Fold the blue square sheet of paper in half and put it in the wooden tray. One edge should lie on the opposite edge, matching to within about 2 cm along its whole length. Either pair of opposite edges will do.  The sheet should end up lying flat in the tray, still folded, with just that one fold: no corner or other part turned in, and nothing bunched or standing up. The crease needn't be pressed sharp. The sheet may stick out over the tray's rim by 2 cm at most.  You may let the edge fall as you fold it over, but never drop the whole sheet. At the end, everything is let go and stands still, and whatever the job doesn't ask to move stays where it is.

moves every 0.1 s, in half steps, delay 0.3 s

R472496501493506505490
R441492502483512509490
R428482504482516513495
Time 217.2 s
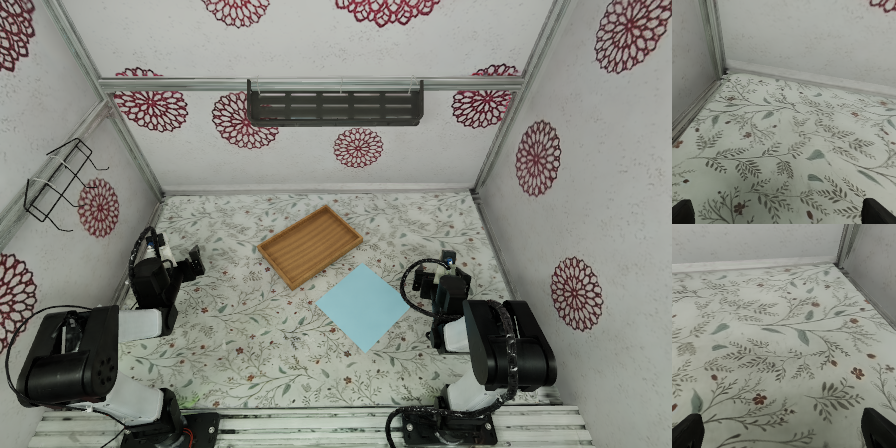C550 R572699377517533593599496484092 L395689384483529594598491520092

R432476507480524515489
R443492499472532517489
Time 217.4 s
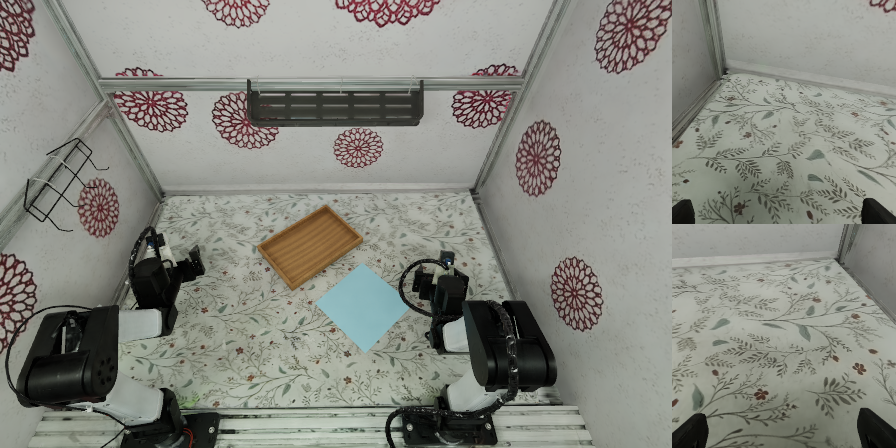C550 R567700376515538591599496485083 L395689384483529594598491520092

R456506491470532513495
R455508487468534513490
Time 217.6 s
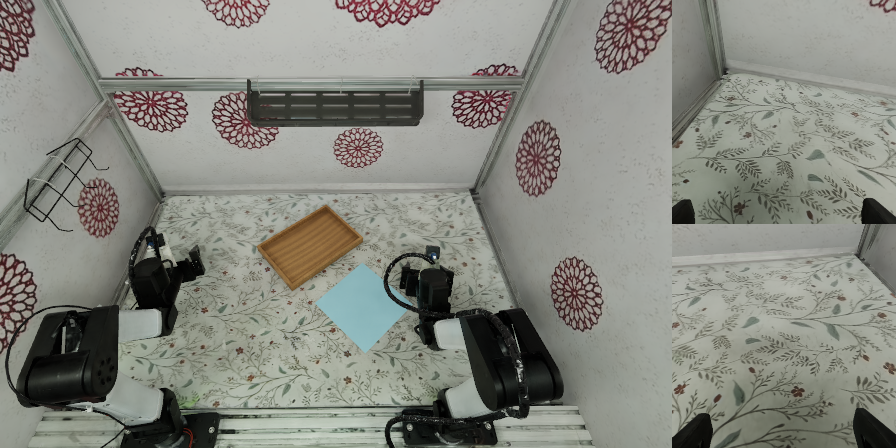C550 R560697378514539591599498486080 L395689384483529594598491520092

R453508483466536514490
R461510486469532511494
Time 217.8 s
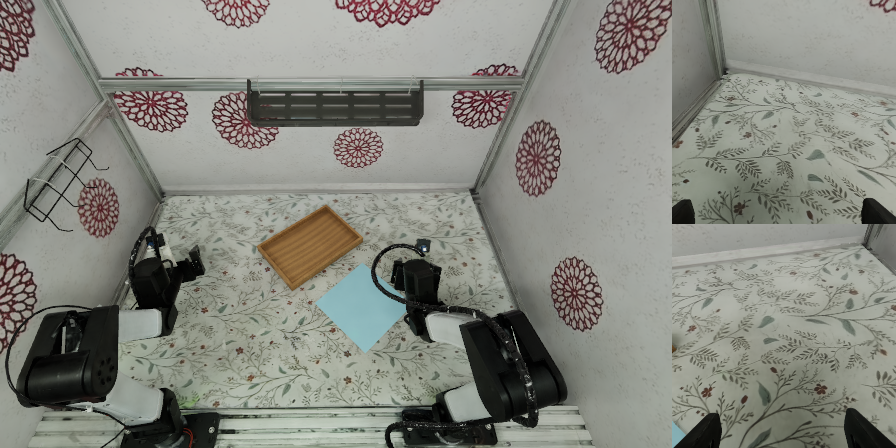C550 R553695379516545588598501482072 L395689384483529594598491520092

R457516483467532511490
R456522479462536512490
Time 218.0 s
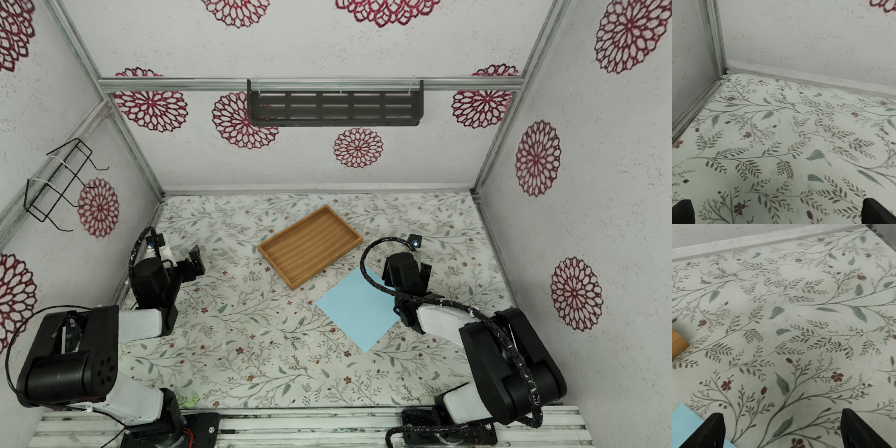C550 R546694380519553583597504475063 L395689384483529594598491520092

R471518483469530507495
R462514480469530509490
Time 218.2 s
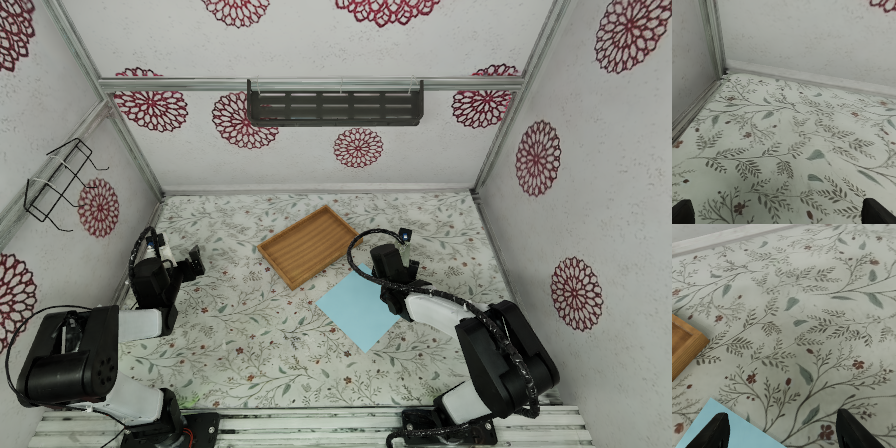C550 R541694380519557580596506472060 L395689384483529594598491520092

R462520476465532510490
R448522480460536513484
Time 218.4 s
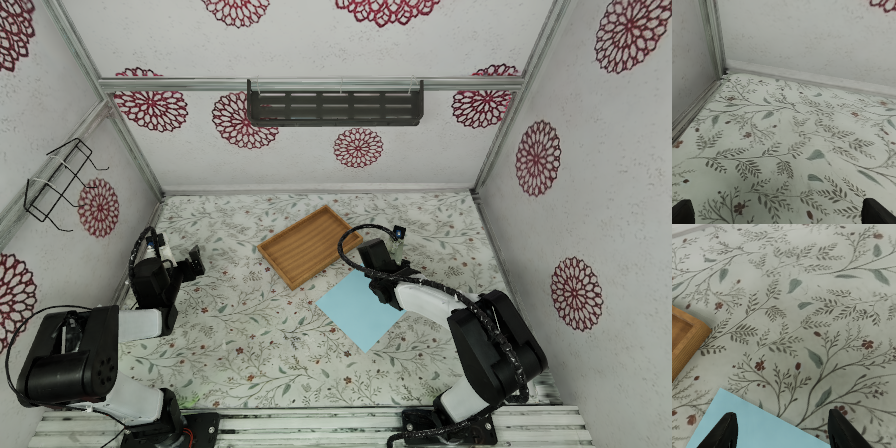C550 R536695380521564573594507466053 L395689384483529594598491520092

R440522480458534515489
R446530470456534515495
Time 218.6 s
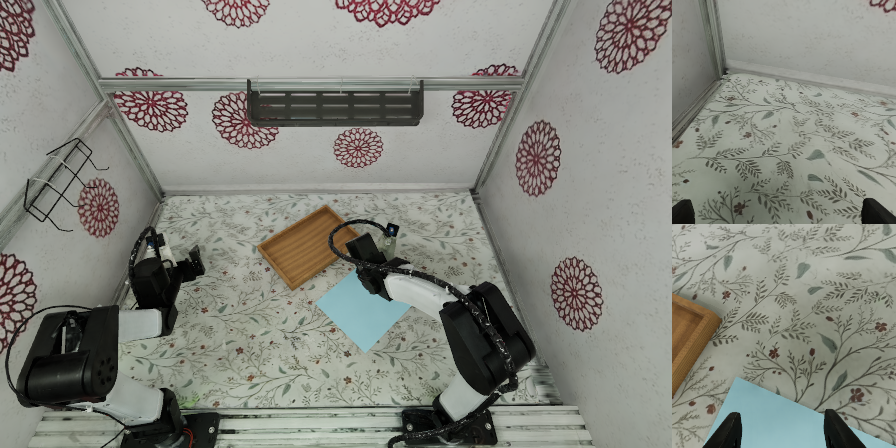C550 R532696380523570568592508461046 L395689384483529594598491520092

R456536465454534516500
R475532461461526510500
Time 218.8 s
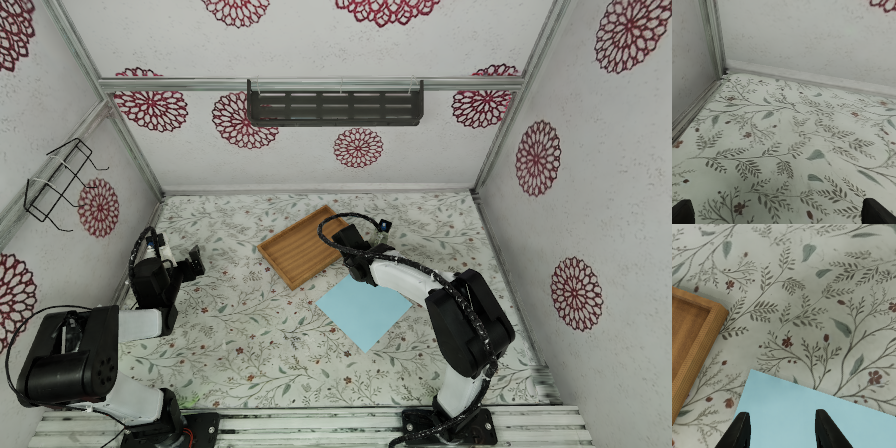C550 R526696382524576561588509454036 L395689384483529594598491520092

R480530463463524508500
R482526464467520508500
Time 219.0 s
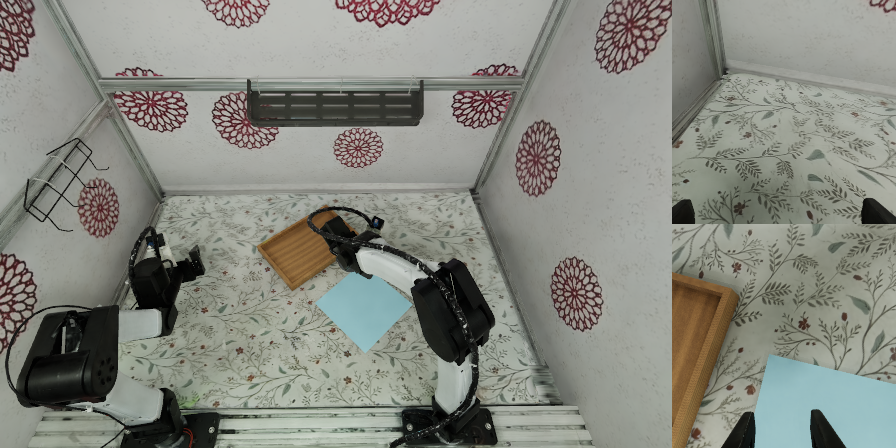C550 R519698382523583550583509446033 L395689384483529594598491520092

R477524473469520509500
R485520472474514504500
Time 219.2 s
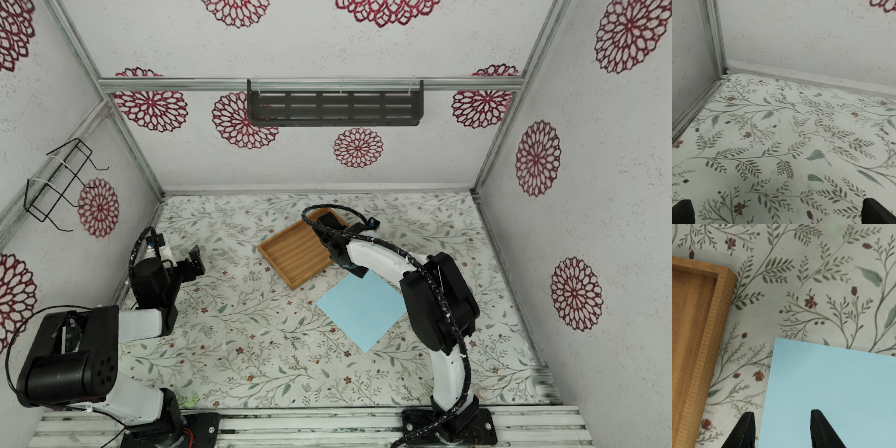C550 R516700381523588542580508441033 L395689384483529594598491520092

R489518471474514504500
R491516473476512502500
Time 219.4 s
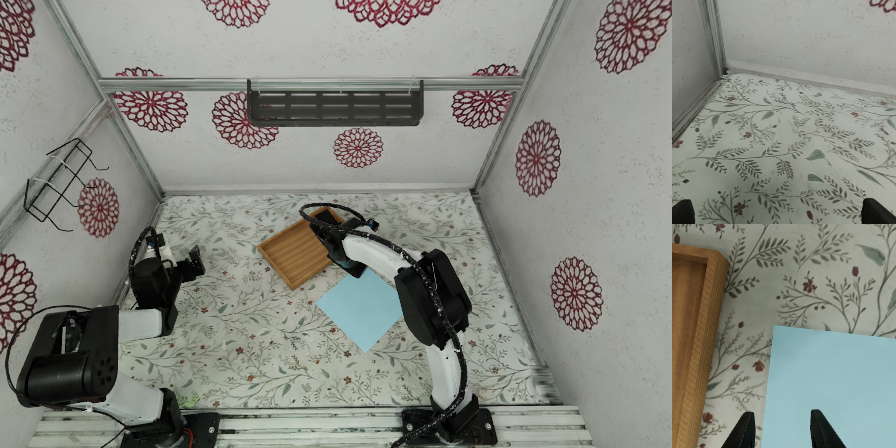C550 R514701381522590538578507438033 L395689384483529594598491520092

R492516477478512502500
R494518477478510502500
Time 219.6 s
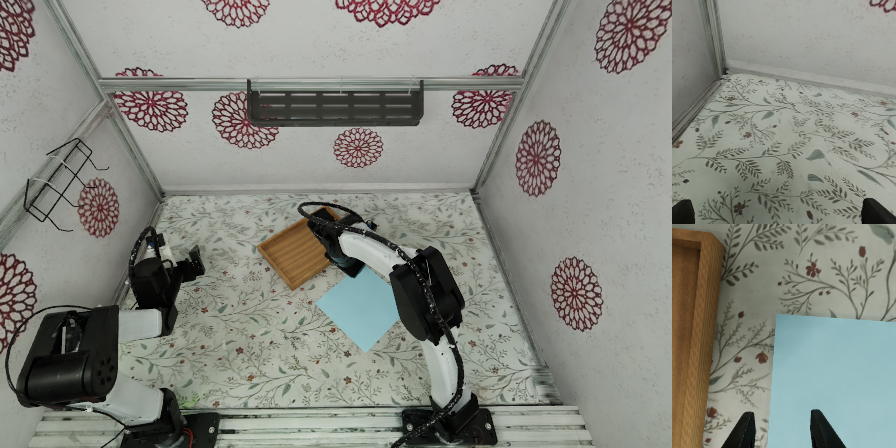C550 R512703381521592533576506435033 L395689384483529594598491520092

R496518476478510502500
R494516479480510501500
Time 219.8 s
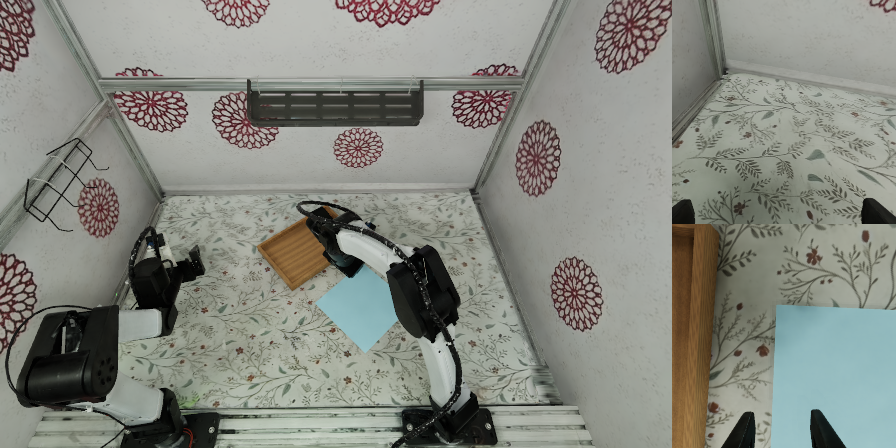C550 R511703380519594529574505433033 L395689384483529594598491520092

R498512478482510501500
R503508479486508498500
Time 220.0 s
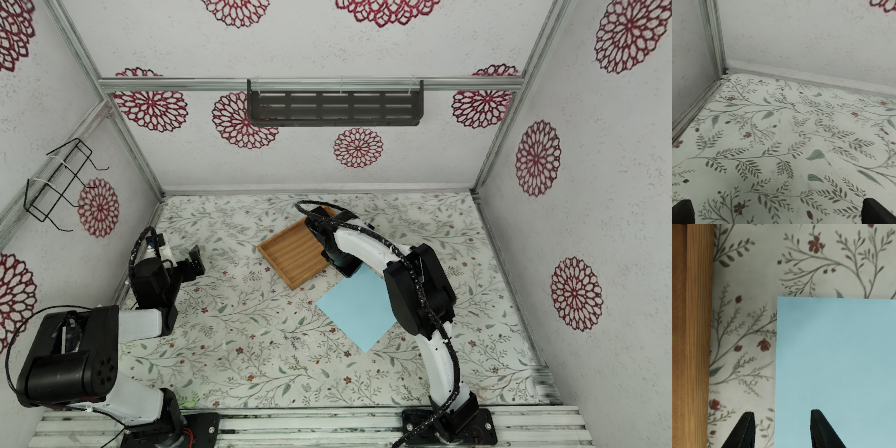C550 R509705380518595525573504432033 L395689384483529594598491520092

R507506479487506496500
R509504482489504496500
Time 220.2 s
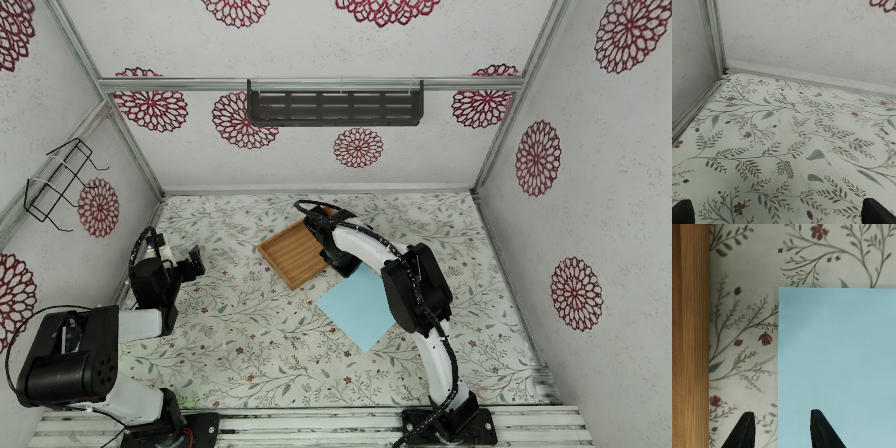C550 R508706380517596523572504431033 L395689384483529594598491520092

R510504484491504493500
R510504484491504493500
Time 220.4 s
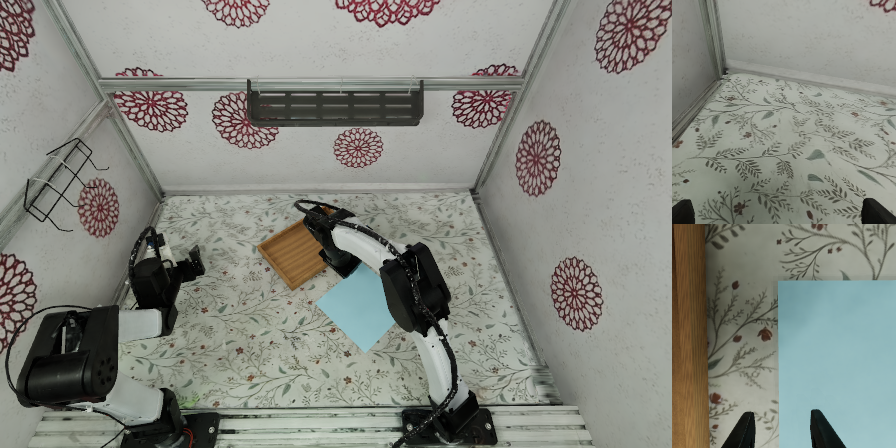C550 R508706379516596521571503430033 L395689384483529594598491520092

R510504484491502493500
R512504484491502493500
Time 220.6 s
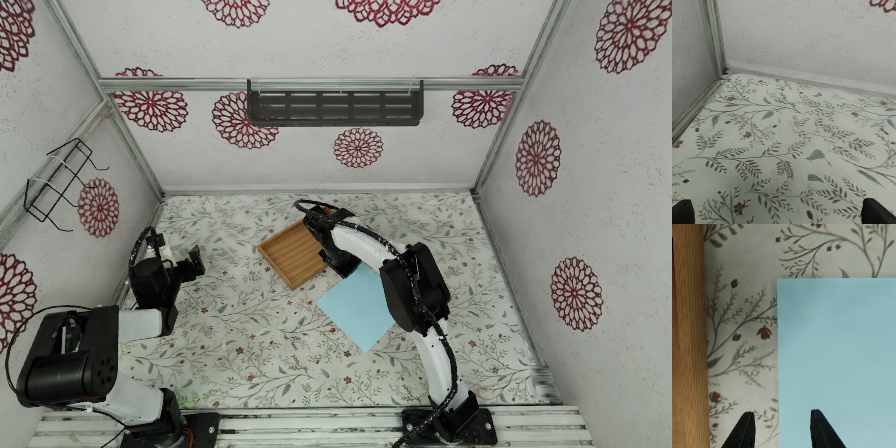C550 R508706379516597521571503429033 L395689384483529594598491520092

R512504484493502493500
R510504484493502495500
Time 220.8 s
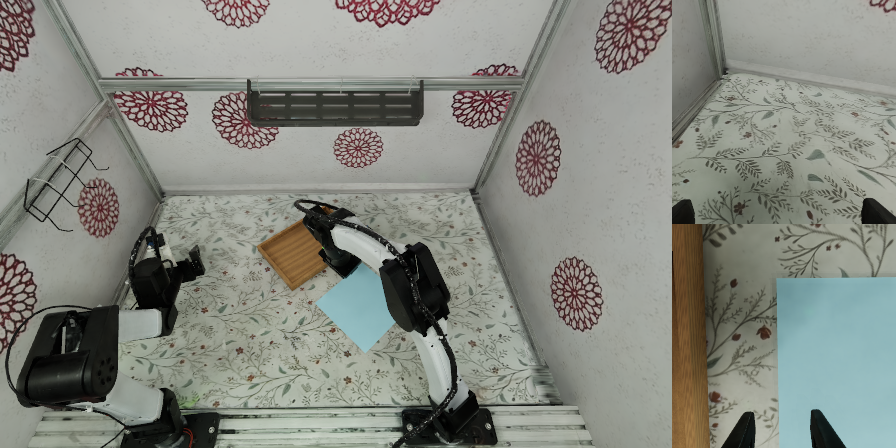C550 R508706379516597520571503429033 L395689384483529594598491520092

R510504484493502495500
R512504486493502493500
R512504484493502493500
R512504486493502495500
R512504486493502495500
R512504486493502493500
R510504484493502493500
R510504484493502495500
R512504486493502495500
R512504486493502493500
R510504484493502493500
R510504484493502495500
R512504486493502495500
R512504486493502493500
R512504486493502495500
R510504484493502495500
R507510483493502493500
R503514481493500493500
R505516481493502495500
R503522479493500493500
R502526477491500493500
R502528477491500493500
R504530477491500493500
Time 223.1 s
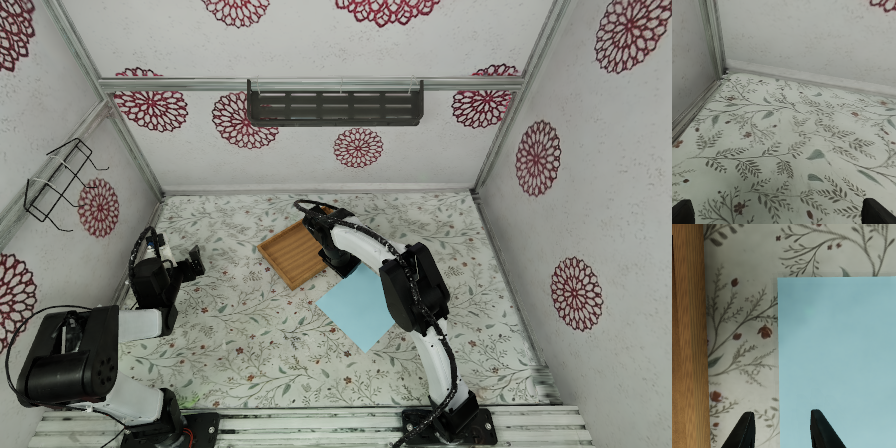C550 R507706379516597521571503429033 L395689384483529594598491520092

R504534477491502493500
R505532479491502493500
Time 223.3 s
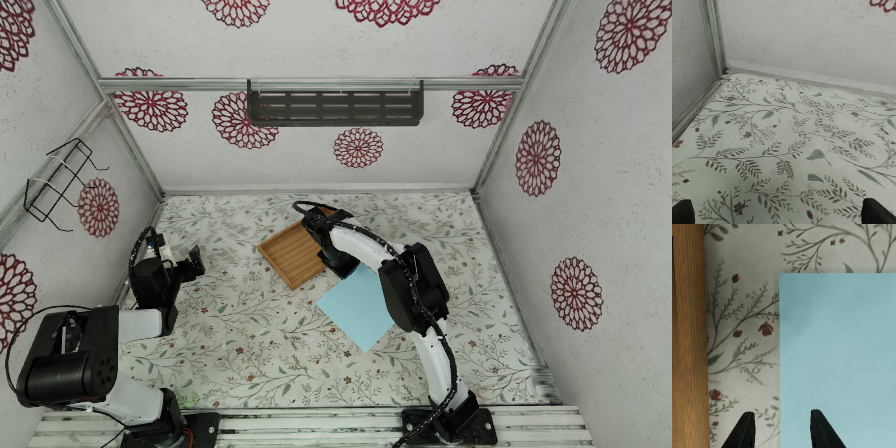C550 R506707379516597521571503430033 L395689384483529594598491520092

R505534481493502493500
R507534481493502493500
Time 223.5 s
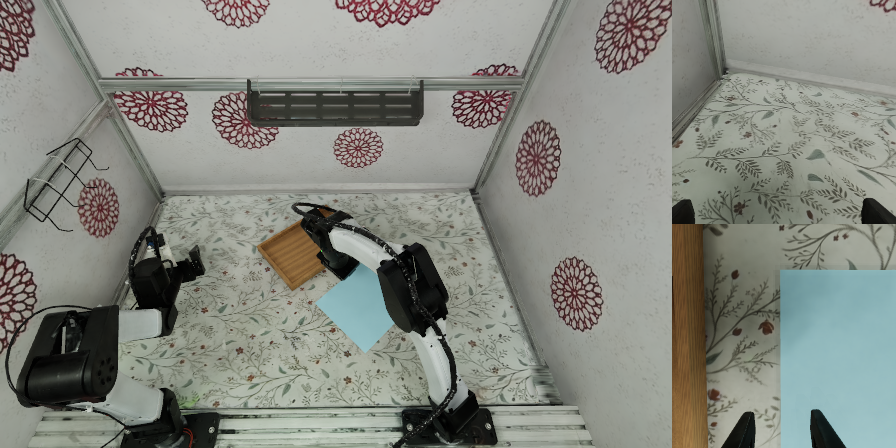C550 R506708378516597521571503430033 L395689384483529594598491520092

R509532480493502493500
R509532482493502493500
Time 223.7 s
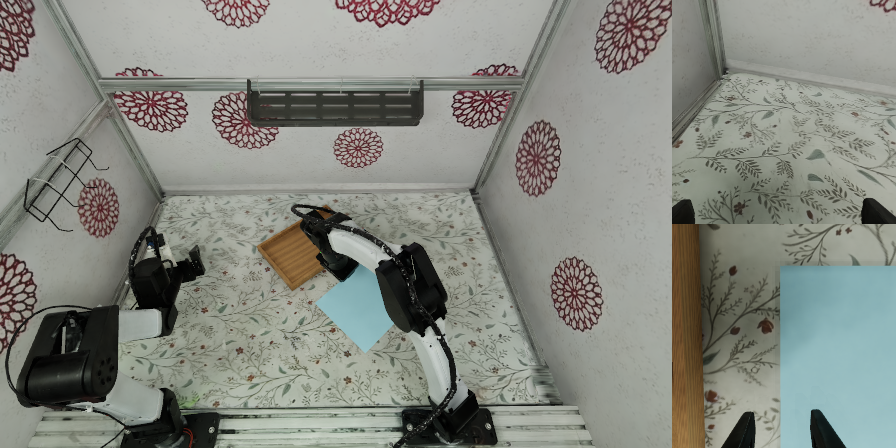C550 R506709378516597521571503430033 L395689384483529594598491520092

R509532482493502493500
R511532482493502493500
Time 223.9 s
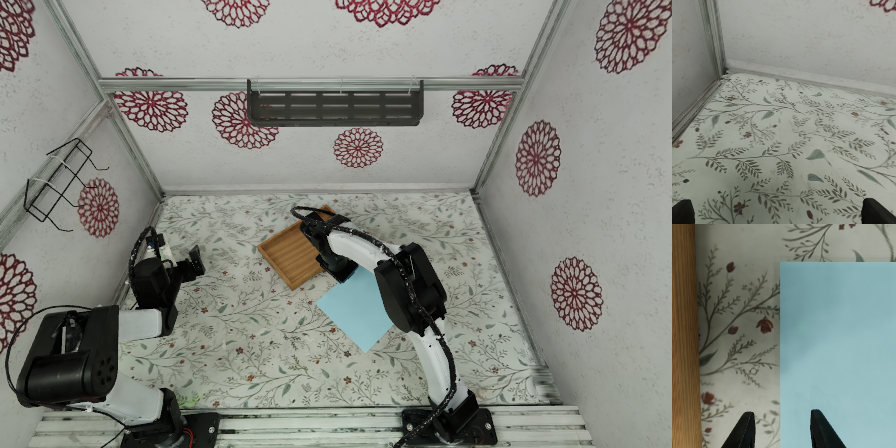C550 R505711378516597520572503430033 L395689384483529594598491520092

R511534482491502493500
R511534482491502493500
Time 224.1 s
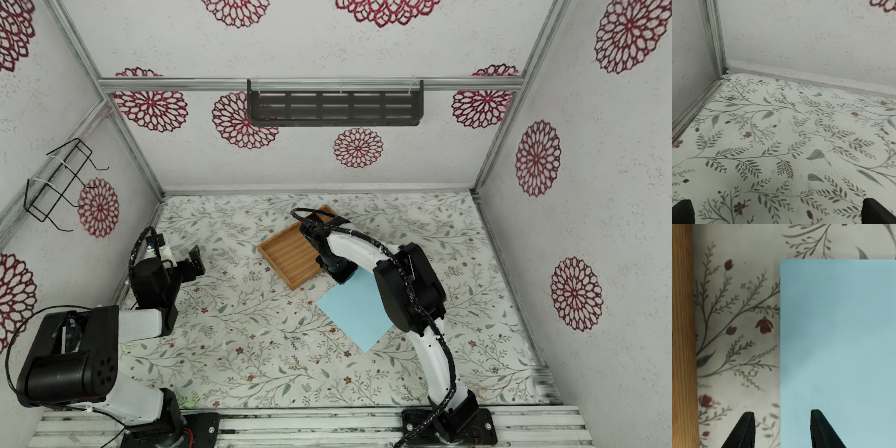C550 R505712378516597521572503430033 L395689384483529594598491520092

R509532482493502493500
R511534482493502493500
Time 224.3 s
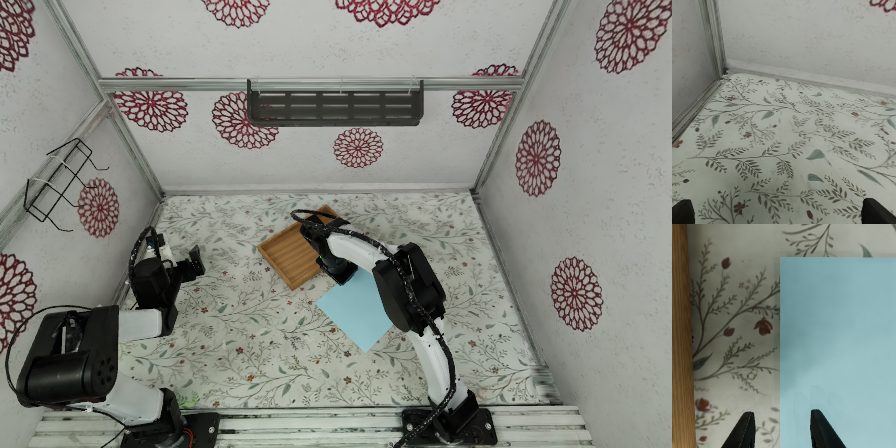C550 R505713378516597521572503430033 L395689384483529594598491520092

R511534482493502493500
R511530482493502493500
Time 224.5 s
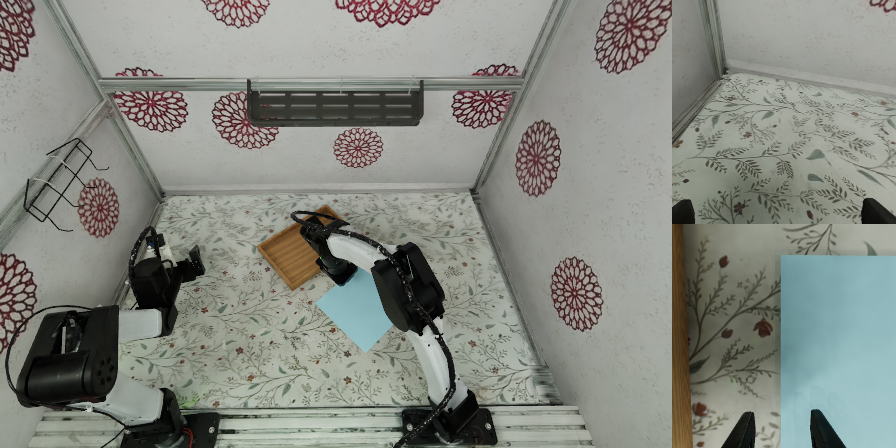C550 R505715378516597521572503430033 L395689384483529594598491520092

R511530482491502493500
R511532482491502493500
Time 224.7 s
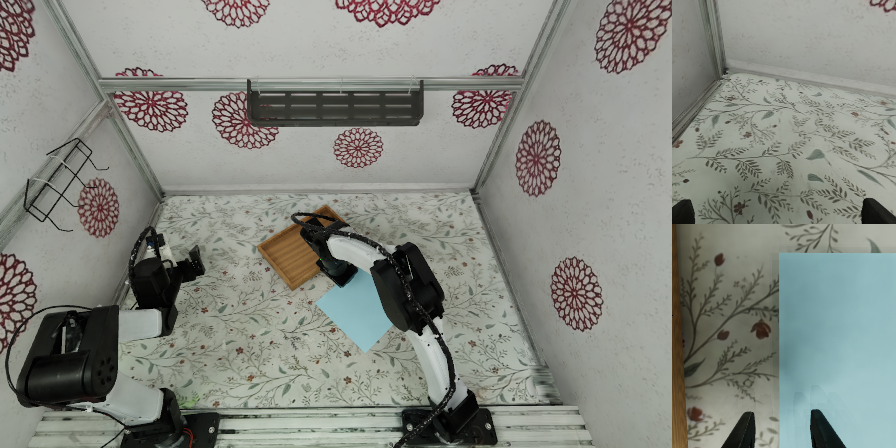C550 R505716378516597521572503430033 L395689384483529594598491520092

R511534482491502493500
R511536480493502493500
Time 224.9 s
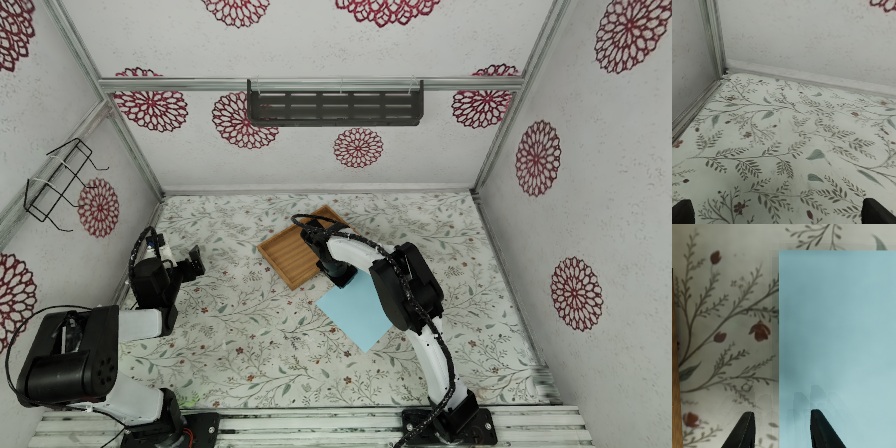C550 R505717378516597521572503430033 L395689384483529594598491520092

R511536480493502493500
R511534480493502493500
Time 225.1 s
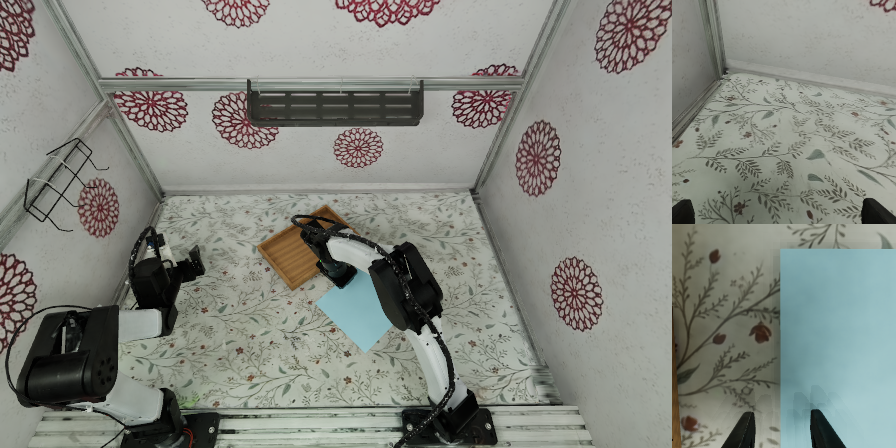C550 R505718378516597521572503430033 L395689384483529594598491520092

R500500500500500500500
hold
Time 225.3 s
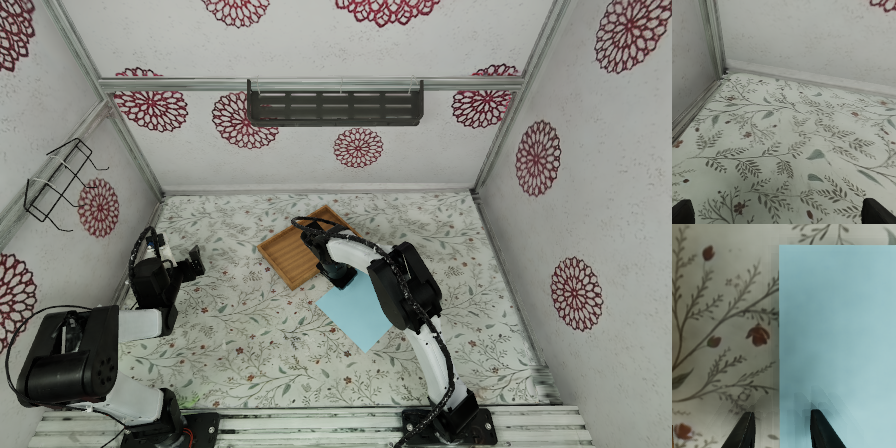C550 R505719378516597521571503430033 L395689384483529594598491520092

hold
hold
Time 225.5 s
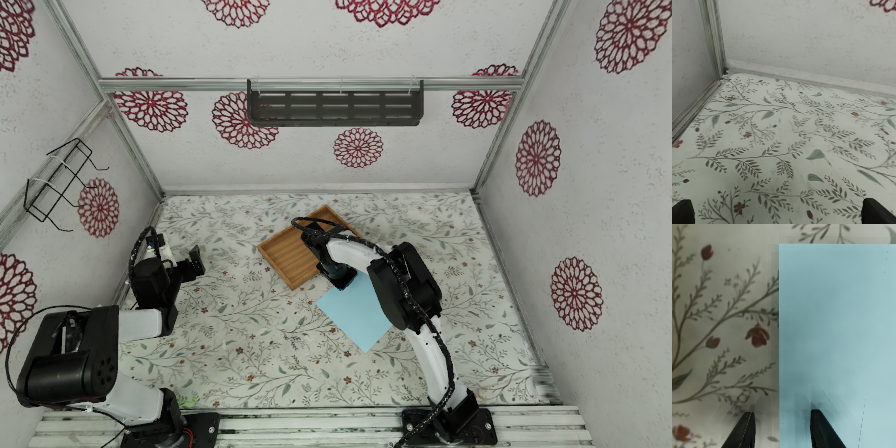C550 R505720378516597521572503430033 L395689384483529594598491520092

R500502498500500500466
R500502498500500500466
R496502501500500502487
R501504496498500498492
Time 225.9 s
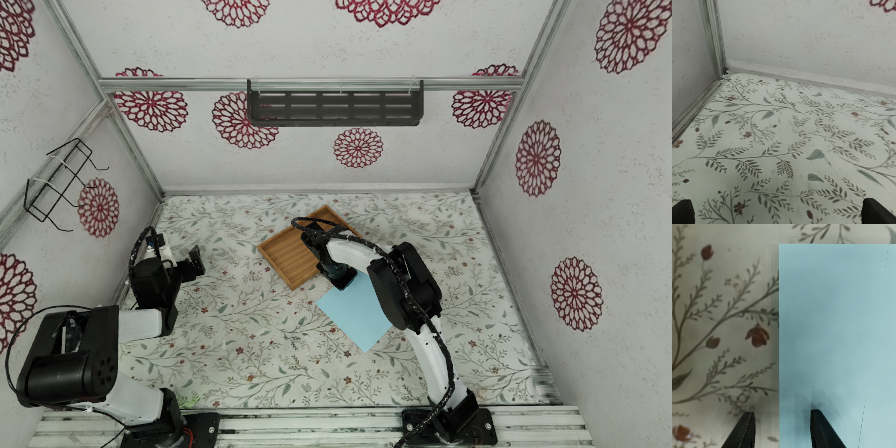C550 R506720378516597521572503430013 L395689384483529594598491520092

R505504491496500499492
R504504489495500497492
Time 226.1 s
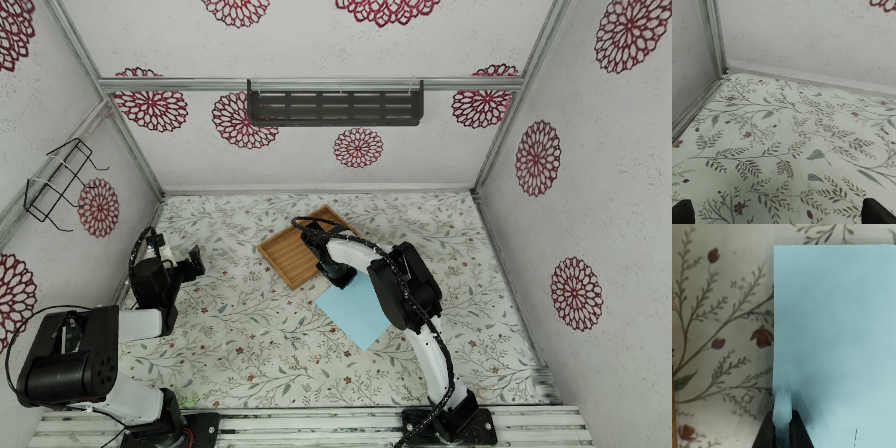C550 R505719379515596522572505430008 L395689384483529594598491520092

R506504489495500497492
R506504489495500497492
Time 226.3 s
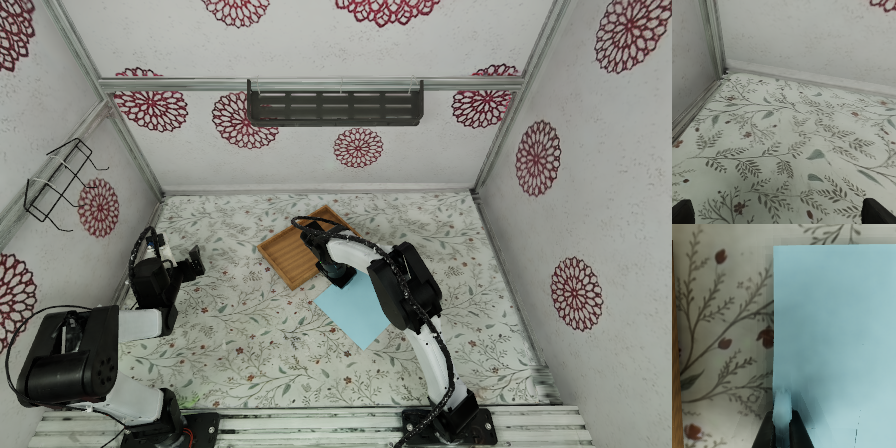C550 R505719379514596523572506430008 L395689384483529594598491520092

R508504489493500497492
R508504487493500497492
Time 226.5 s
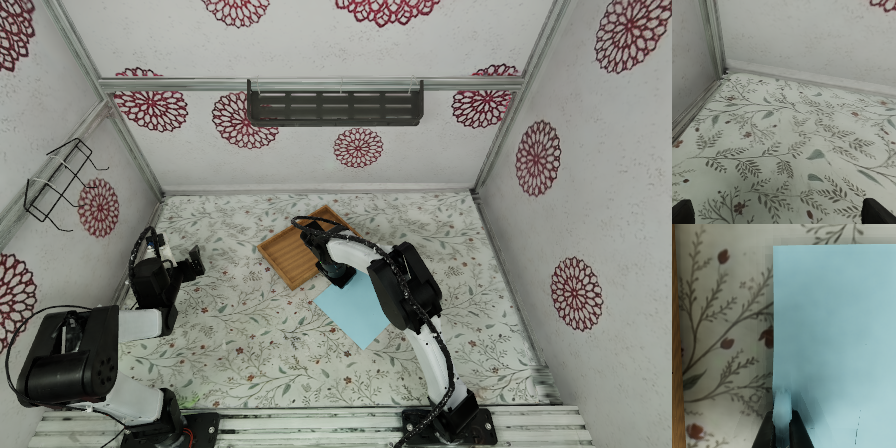C550 R504719380514596523571506430008 L395689384483529594598491520092

R508504487493500495492
R508504487493500495492
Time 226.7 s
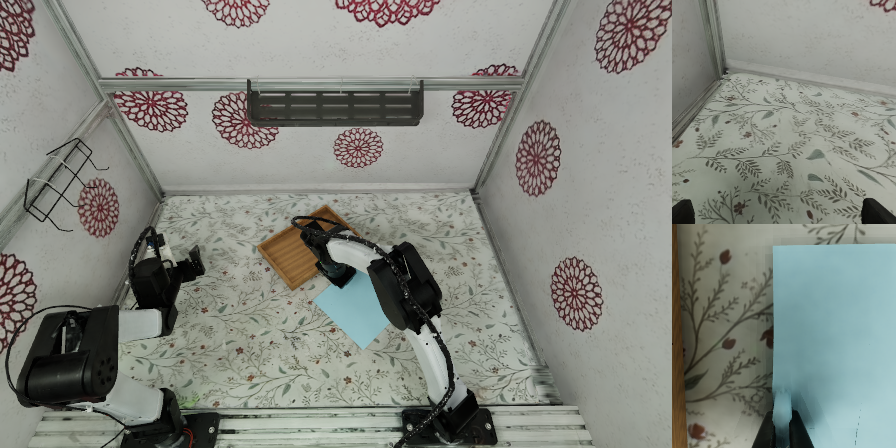C550 R504719380514596523571507430008 L395689384483529594598491520092

R508504487493500495492
R508504487493500495492
R508504487493500495492
R508504487493500495492
R508504489495500495492
R508504489495500497492
R507504493
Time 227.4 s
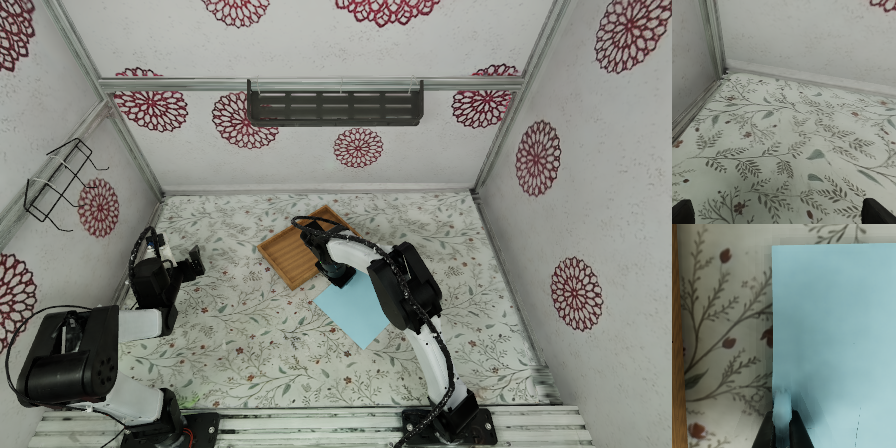C550 R504719380514596523572506430008 L395689384483529594598491520092

R505504493
R505504493
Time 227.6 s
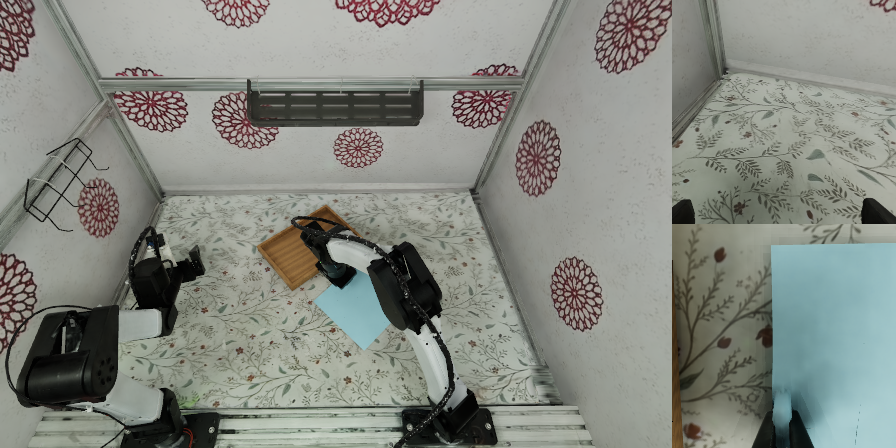C550 R505719379514596522572505430008 L395689384483529594598491520092

R505504493
R505504493
R505504493
R505504493
R505504495
R503502495
R503502495
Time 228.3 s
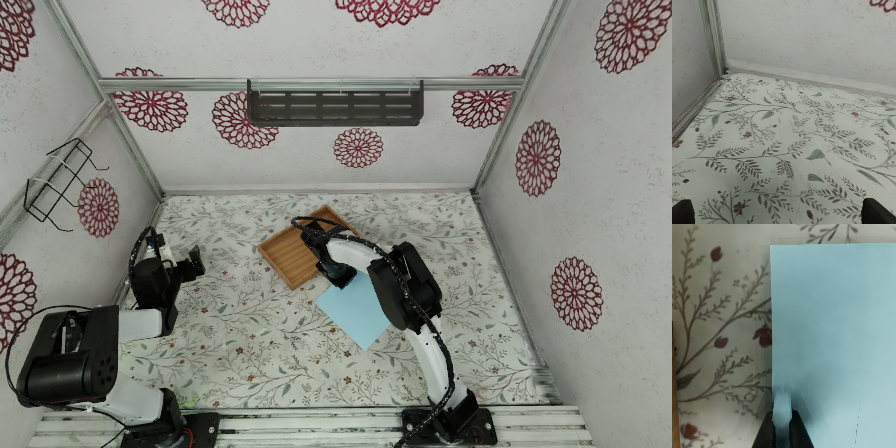C550 R505719379515596522572505430008 L395689384483529594598491520092

R503502495
R504502497
R502502498
R500466500508502509492
R499428504517502517492
R494388513527504530492
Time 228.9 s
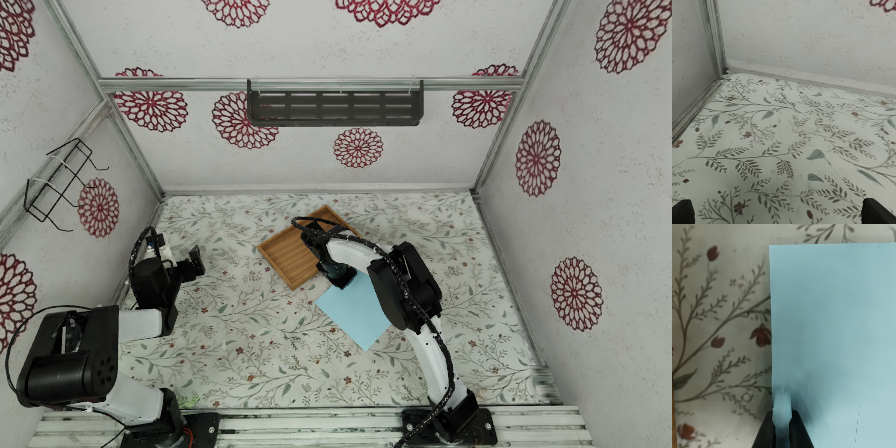C550 R505719379515597521572504430008 L395689384483529594598491520092

R484352527539506538492
R477338544546508545492
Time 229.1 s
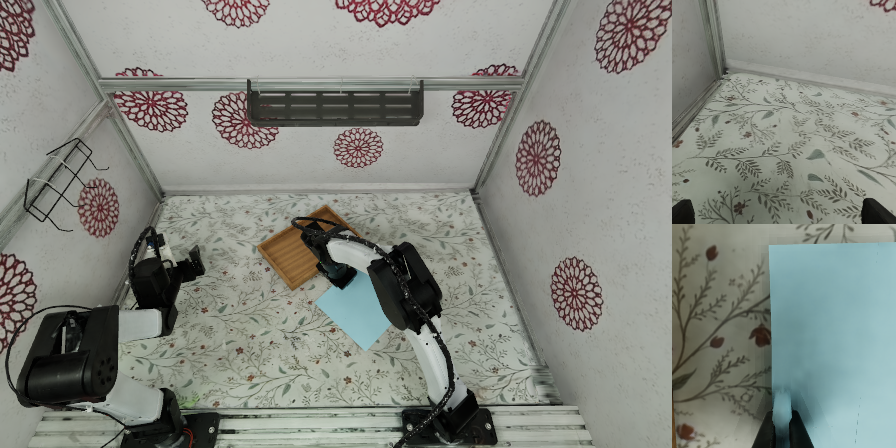C550 R505719378515597521572505430008 L395689384483529594598491520092

R478344550548508545492
R478360550546510545492
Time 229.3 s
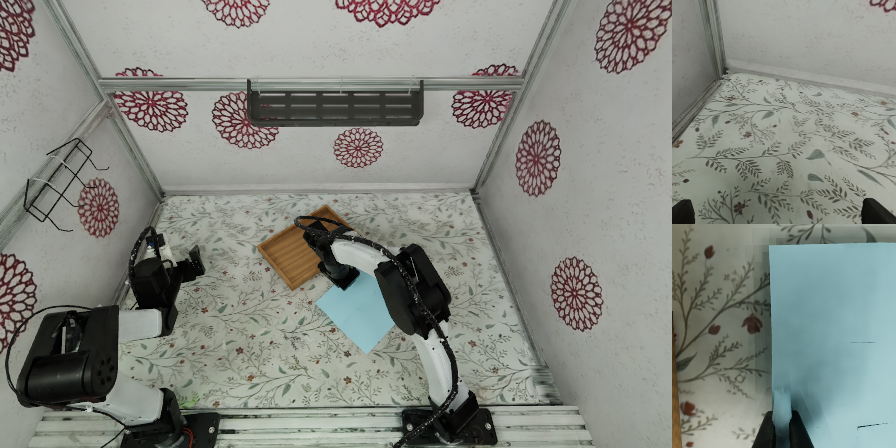C550 R505710377508596527571514431008 L395689384483529594598491520092

R478366552546510543492
R473372559548510545492
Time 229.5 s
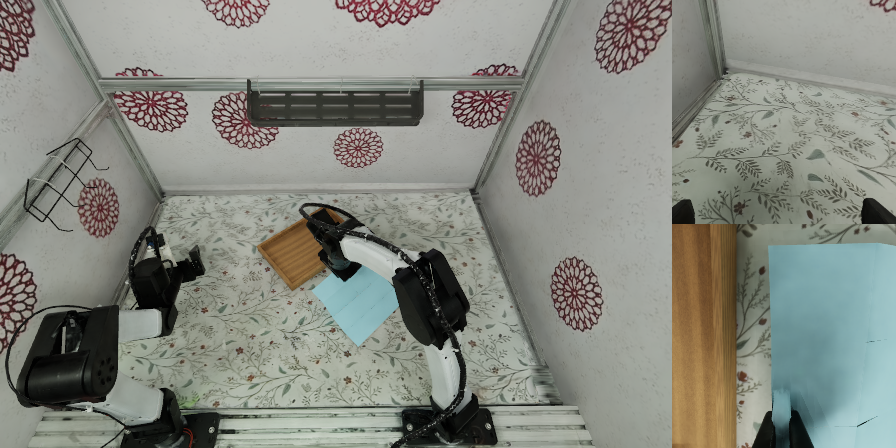C550 R504701379501594535568525432008 L395689384483529594598491520092

R468372564552508546492
R461388571553506548492
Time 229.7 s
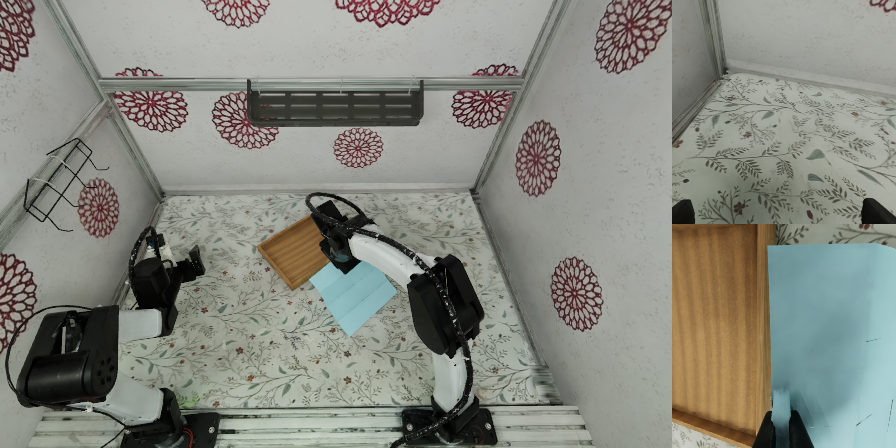C550 R503692382493590543564537433008 L395689384483529594598491520092

R456398576555504550492
R443410584557504549492
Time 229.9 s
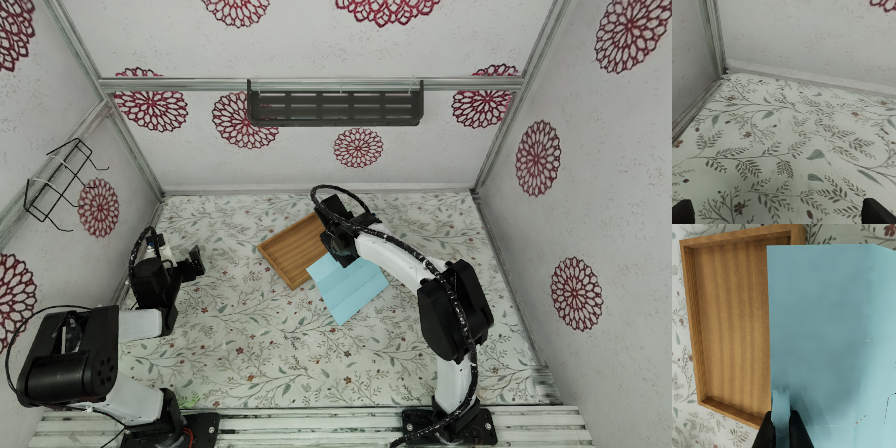C550 R501684386485583553558551437008 L395689384483529594598491520092

R434412590557502549492
R440414579550502542492
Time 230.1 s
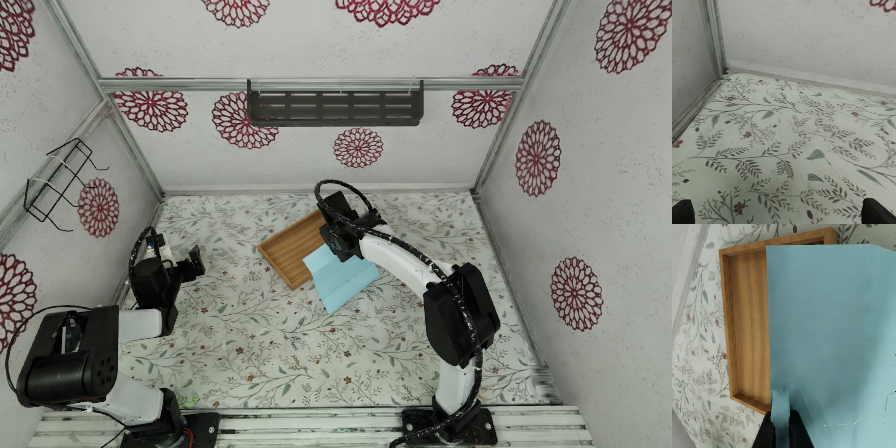C550 R499681389481579559554559440008 L395689384483529594598491520092

R434432582545500539492
R434452580540500534492
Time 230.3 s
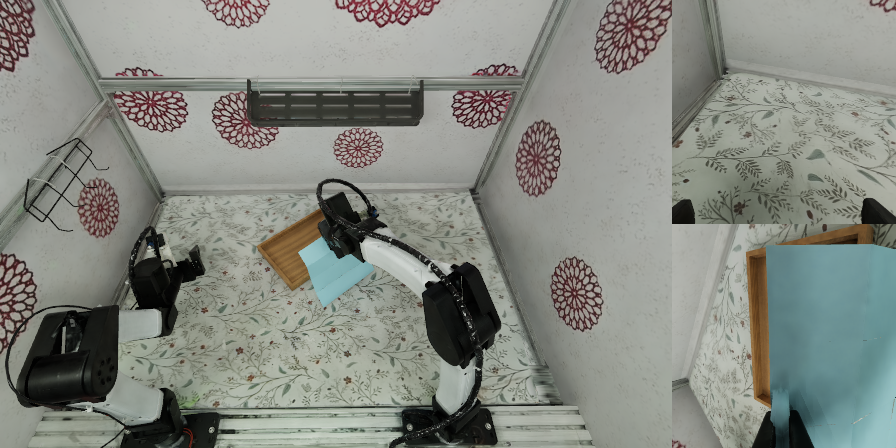C550 R496678394473569568546571447008 L395689384483529594598491520092

R434456578540500532492
R444444566535500529492
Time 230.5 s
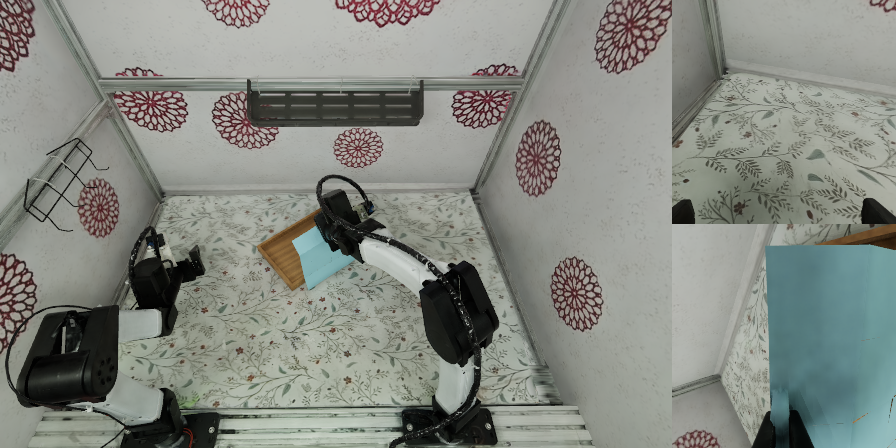C550 R493676398470562572542577451008 L395689384483529594598491520092

R449428559535500529492
R450420553535500527492
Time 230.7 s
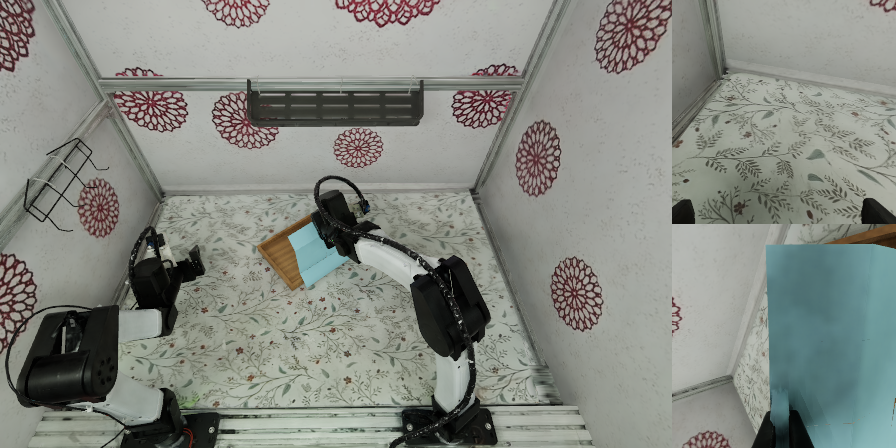C550 R490678403468558575539580454008 L395689384483529594598491520092

R454426550533500525492
R460438543528500522492
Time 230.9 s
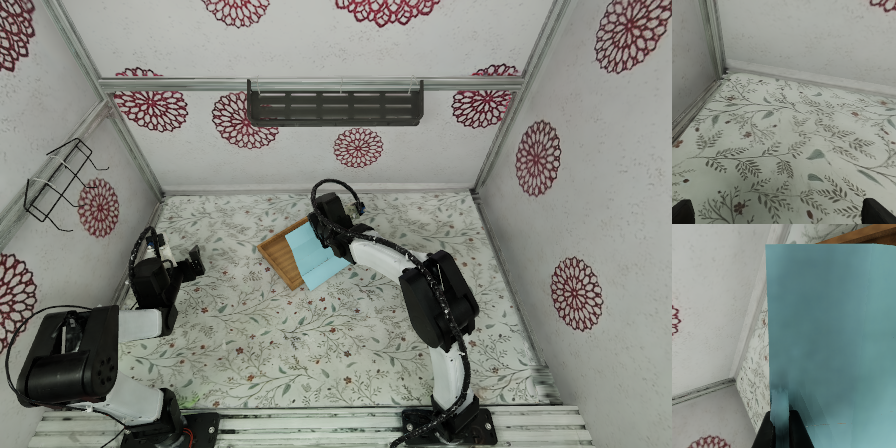C550 R487681407466554577536583457008 L395689384483529594598491520092

R466444538525500518492
R469440533525500518492
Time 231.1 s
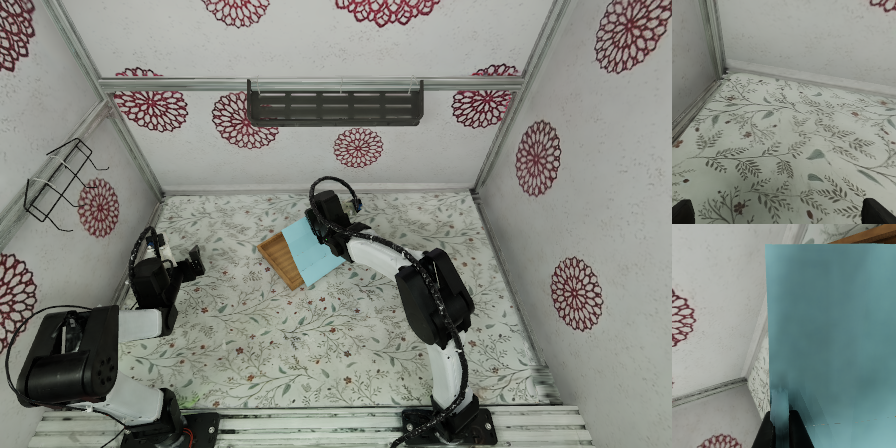C550 R484679409464551578533585460008 L395689384483529594598491520092

R469438533525500518492
R471438531523502518492
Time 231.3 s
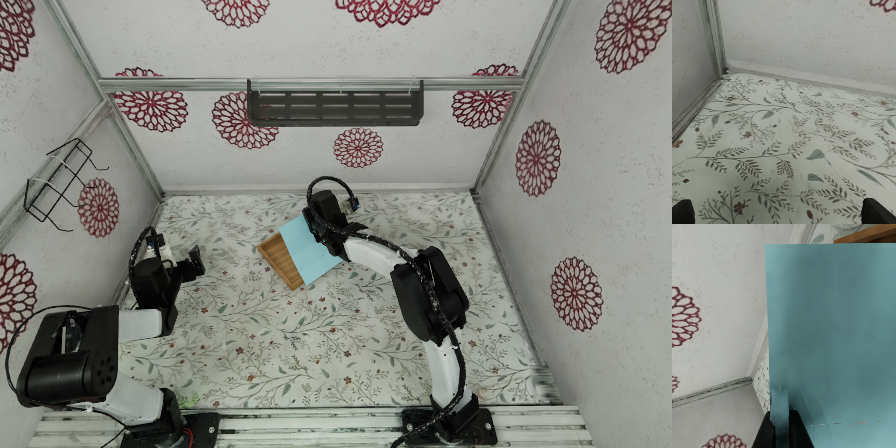C550 R483680411463549579532586461008 L395689384483529594598491520092

R471440533523502518492
R474440529523502516492
